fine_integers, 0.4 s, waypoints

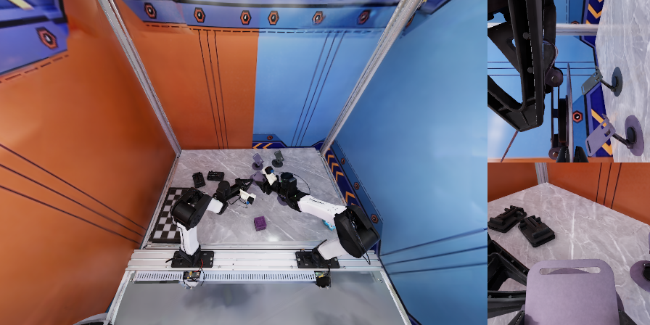R 363 -39 173, 64 69 -33, 73 -68 -1, 59. L 368 15 146, 56 -83 -2, -2 1 -100, 5. Camera -114 55 885, 64 0 -76, 0 -100 0
36291,-3888,17264,-20516,-8809,-14533,5890,36766,1455,14648,-5938,19031,-18691,500

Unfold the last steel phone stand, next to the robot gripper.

36205,-3972,20647,-20419,-8681,-14642,4248,36826,1447,14654,-5925,19033,-18696,0
